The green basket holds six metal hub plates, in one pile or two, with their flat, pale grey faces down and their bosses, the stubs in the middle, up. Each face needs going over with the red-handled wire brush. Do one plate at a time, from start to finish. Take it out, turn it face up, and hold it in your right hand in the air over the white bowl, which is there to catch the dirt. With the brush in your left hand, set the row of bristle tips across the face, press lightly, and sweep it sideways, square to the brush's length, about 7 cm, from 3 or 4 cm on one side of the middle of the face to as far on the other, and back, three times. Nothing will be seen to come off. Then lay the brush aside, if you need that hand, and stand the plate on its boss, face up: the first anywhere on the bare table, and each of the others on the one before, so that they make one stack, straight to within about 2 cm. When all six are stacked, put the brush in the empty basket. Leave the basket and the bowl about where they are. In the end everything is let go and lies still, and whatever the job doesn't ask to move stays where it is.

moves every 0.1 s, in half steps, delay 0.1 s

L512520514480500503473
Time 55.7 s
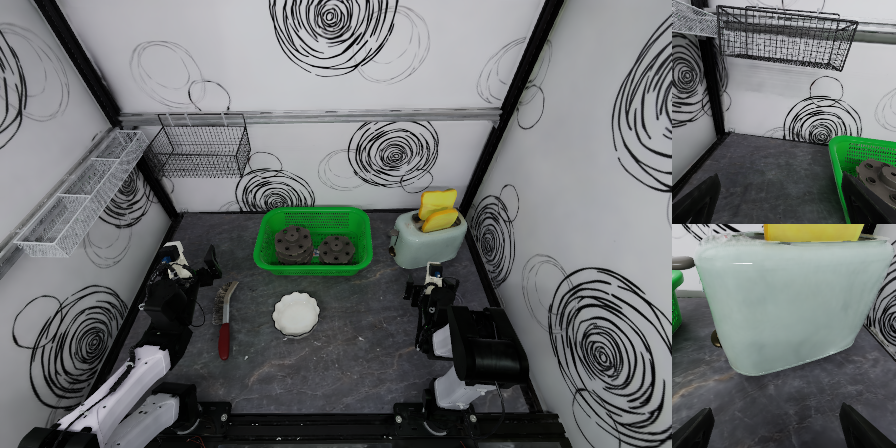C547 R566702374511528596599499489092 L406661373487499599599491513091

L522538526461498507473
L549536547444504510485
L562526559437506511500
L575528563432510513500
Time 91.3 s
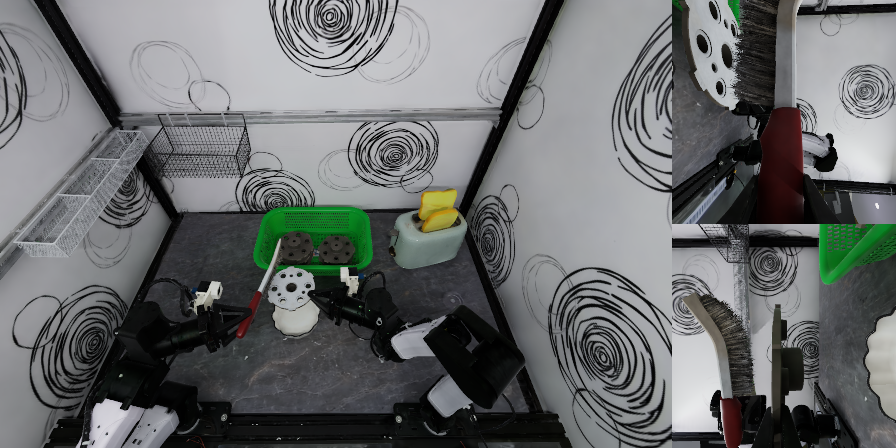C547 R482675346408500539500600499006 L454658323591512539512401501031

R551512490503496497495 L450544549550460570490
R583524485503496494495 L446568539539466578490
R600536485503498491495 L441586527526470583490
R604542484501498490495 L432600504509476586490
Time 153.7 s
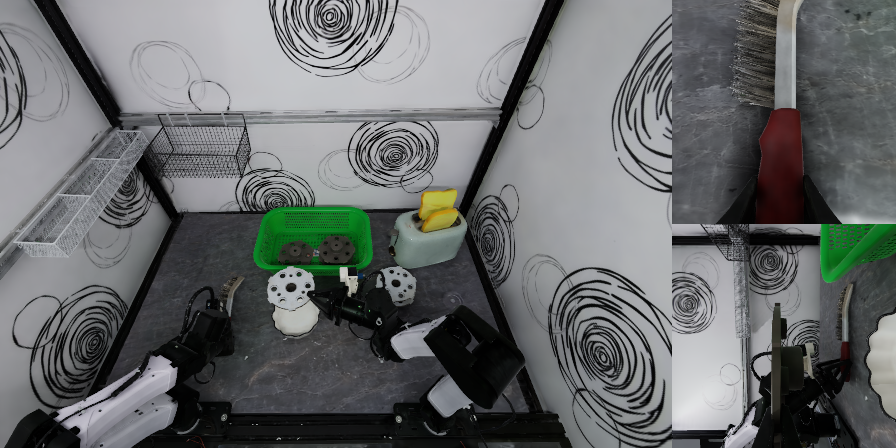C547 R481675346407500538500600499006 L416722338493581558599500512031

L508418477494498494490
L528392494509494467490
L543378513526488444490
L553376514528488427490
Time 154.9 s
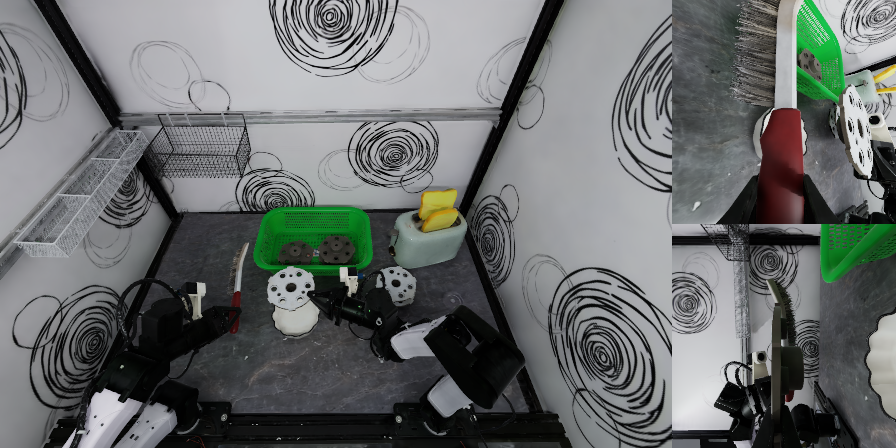C547 R481675346407500538500600499006 L439680336553551568567425504031

L581316476525540416490
L576332464517544419490
L571346455510550421490
L561382451497550431490
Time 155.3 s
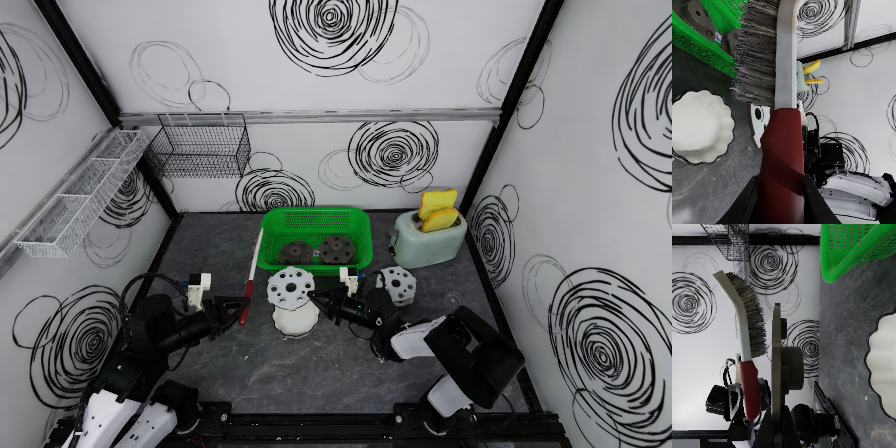C547 R481675346407500538500600499006 L452660332581521555529405494031

L553420451487550441490
L537458461484540459490
L528476471487530471490
L514470480497518480490
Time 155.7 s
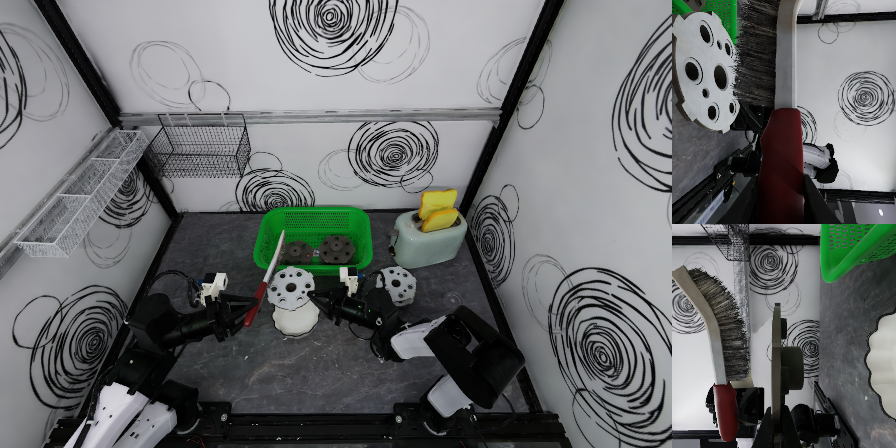C547 R481675346407500538500600499006 L458657328593509536507400506031

L508464486508510486490
L504458490515506490490
L501460493517502491490
L501466493517502494490
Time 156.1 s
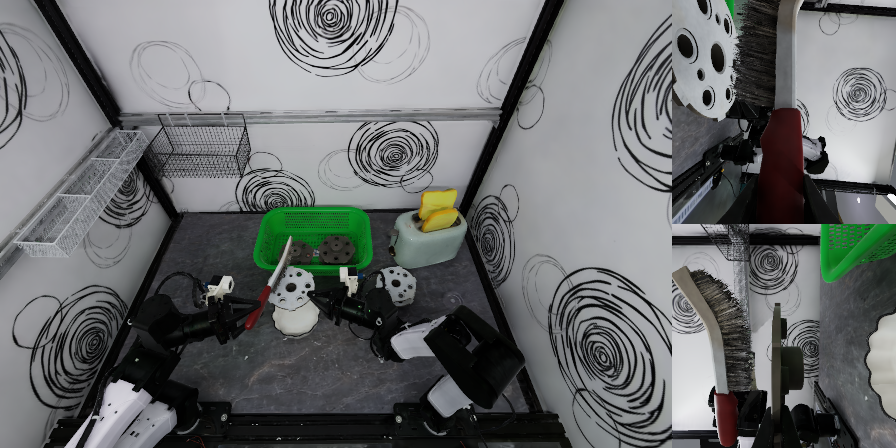C547 R481675346407500538500600499006 L459657326594506532504401509031

L501468496515502495490
L501472496515500495490
L500476497511500497490
L500482497508500497490
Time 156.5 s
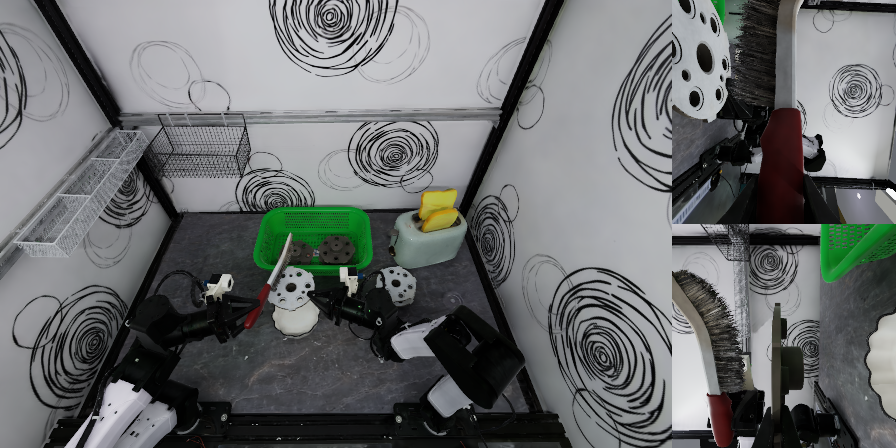C547 R481675346407500538500600499006 L459654326595503532502400505031

L500488500
L500492500
L500494500
L500496500
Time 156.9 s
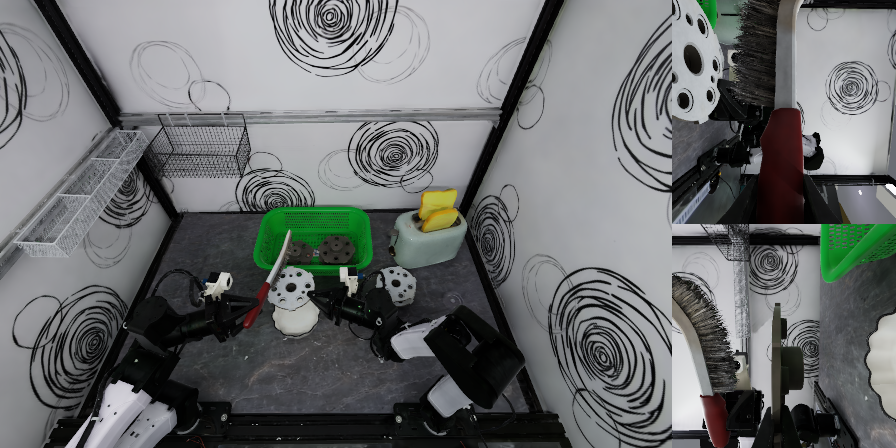C547 R481675346407500538500600499006 L459653326595502532501400503031

L499496501
L499496501
L499496501
hold
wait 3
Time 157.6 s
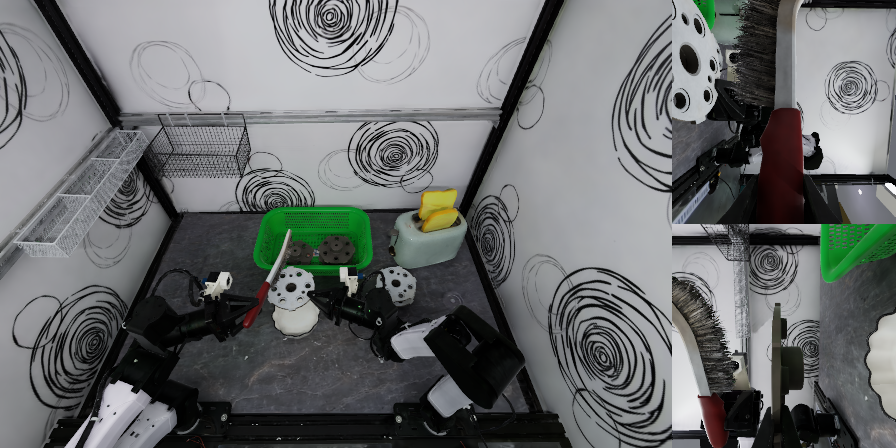C547 R481675346407500538500600499006 L459653326595502532501400502031

hold
L497526500496500502490
L493550499494500503490
L489580503487498505490
L486604506482498505490
L490582504485498505490
L492568503477498503490
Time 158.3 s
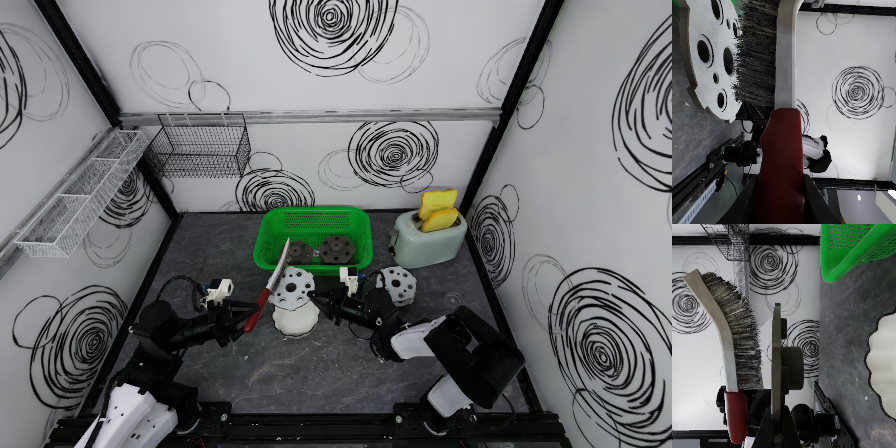C547 R481675346407500538500600499006 L457664327594506534503401510031

L492556500472496503490
L496550504477496503490
R500496500 L499546507482494505490
R500494500 L527542498485500505490
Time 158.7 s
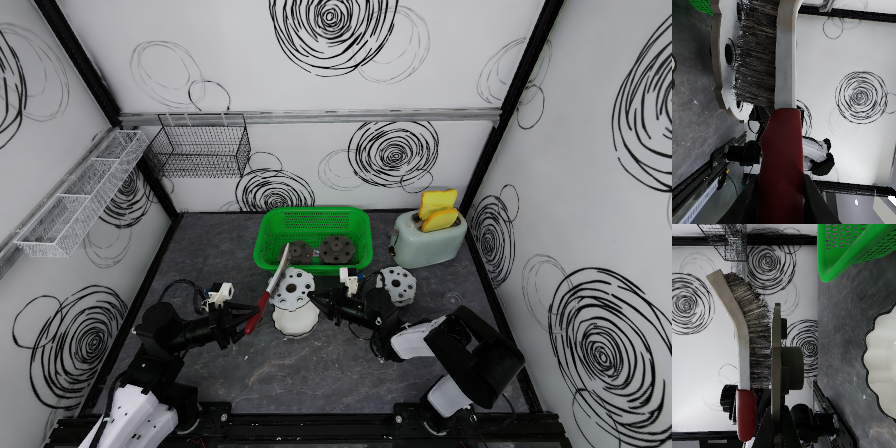C547 R481675346407501538501600498006 L457664327594506534503401511031

R500494500 L554542490487508505490
R500494500 L573544481486516506490
R500492500 L575544480487518507490
R500490500 L546542492489508506490
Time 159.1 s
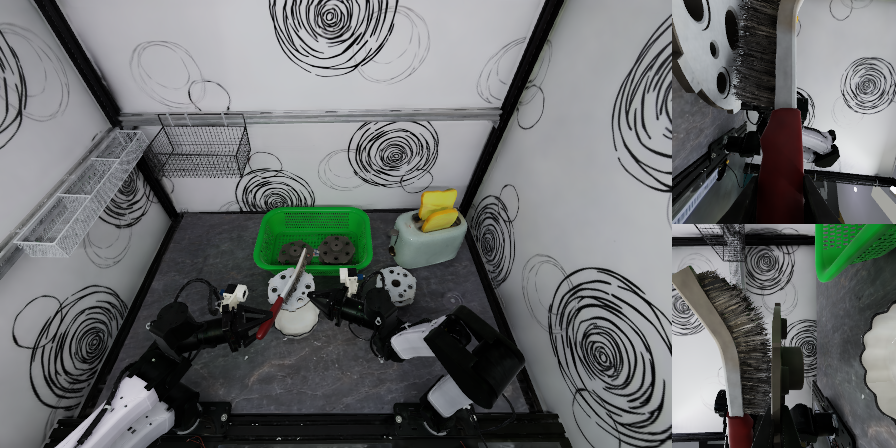C547 R481676346407502538501600497006 L468665323597507523504401511031

R501488499 L531544491486506509490
R501486499 L524546487482508510490
R501488499 L505550489478504512490
R500488497 L491554486475504512490
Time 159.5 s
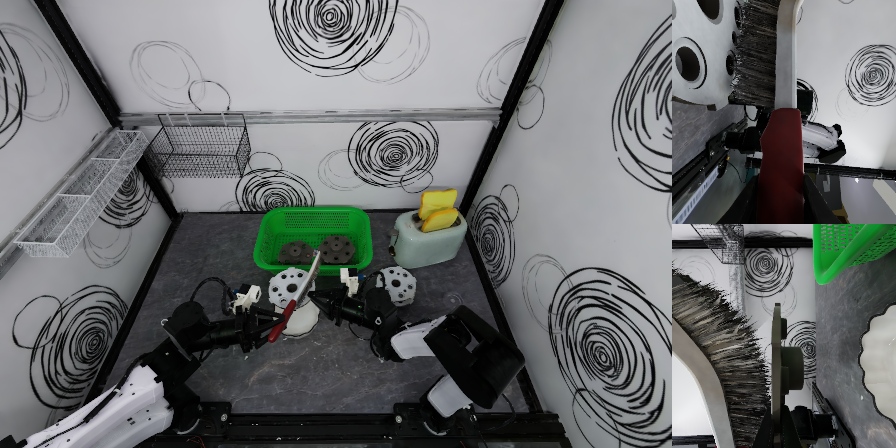C547 R482676347408502539501600497006 L472666322598507521505401510031

R498488496 L460552490473500511490
R500490497 L439552497473496511490
R500492500 L425552512475486509490
R500496500 L423550517476482505490
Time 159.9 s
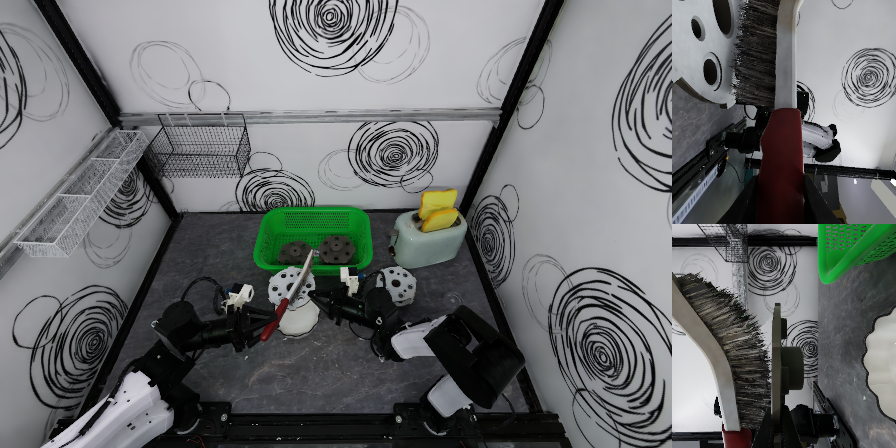C547 R482675347408500538500600499006 L464664324596506526503401510031

L440548517479484505490
L452546518482484505490
L486546509483492503490
L507544504485496505490
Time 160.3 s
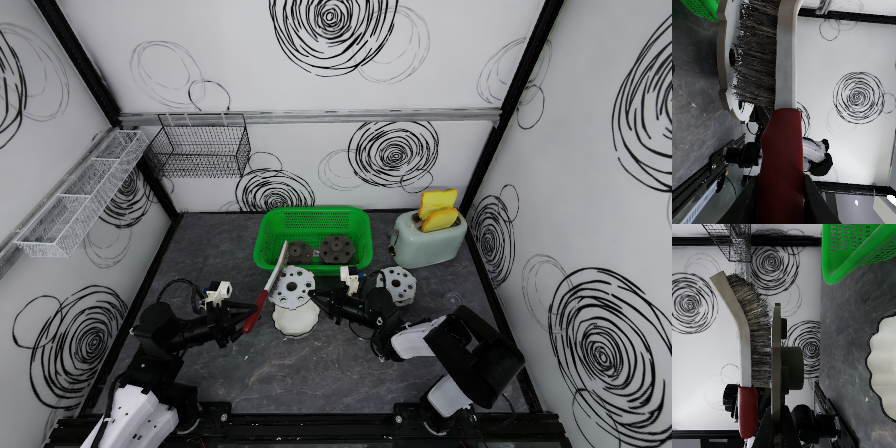C547 R482674347408499538499600500006 L455663328593505535502401510031

L538542492487504505490
L561542486489510506490
L573544481487518505490
L573544481487518507490
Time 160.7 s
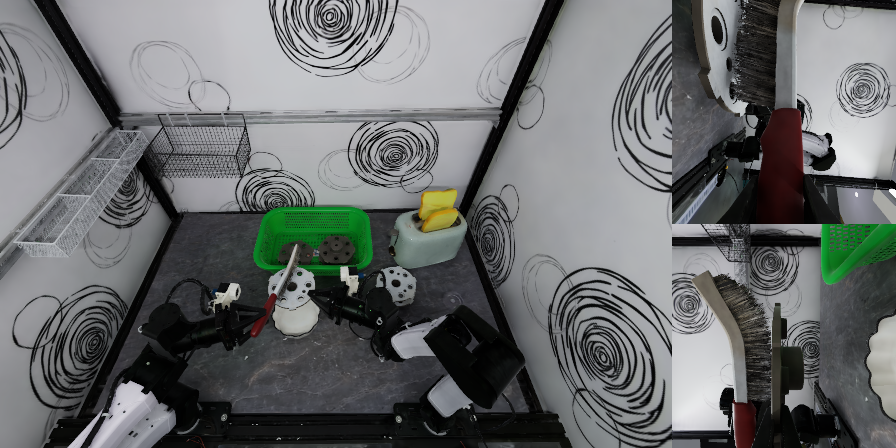C547 R482675347408500538500600499006 L465664323596506526503401510031

L546540492487508507490
L532542489486506509490
R500496500 L525546488482508510490
R500496500 L507550490478504512490
